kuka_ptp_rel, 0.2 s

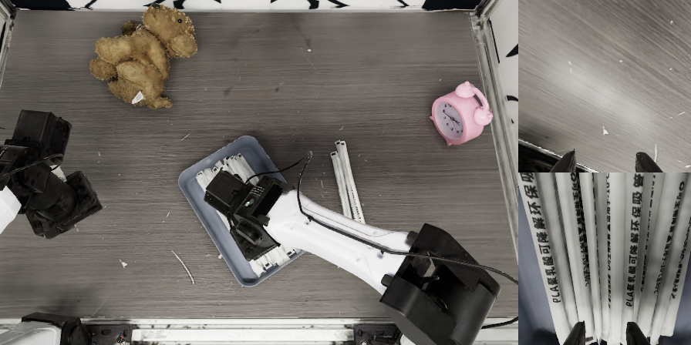R joints 55 106 71 -55 0 23, 188 -38 45, -1 -1 -100, 53 -85 0, 27. L joints -5 79 61 -70 -1 -39, 216 282 121, -2 0 -100, 55 -84 -1, 40. Camera 52 -29 843, 32 0 -95, 0 -100 0

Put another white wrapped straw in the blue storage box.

R: PTP_REL {A1 -2.98, A2 -1.01, A3 1.06, A4 -2.33, A5 1.16, A6 -0.76}
R: GRIP(26.8)
L: GRIP(40.2)
